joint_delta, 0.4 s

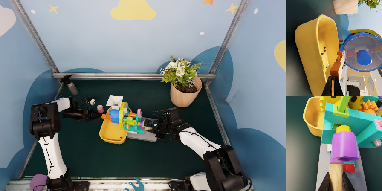R joints 20 79 40 -10 -36 -54, 283 -100 109, 29 72 -63, 95 -16 26, 21. L joints 9 129 85 -71 74 35, 376 204 93, 3 -97 -25, -17 -25 95, 5. Camera -117 -63 898, 63 0 -77, 0 -100 0

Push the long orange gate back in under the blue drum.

R500500500500500500479 L475479478549511455501
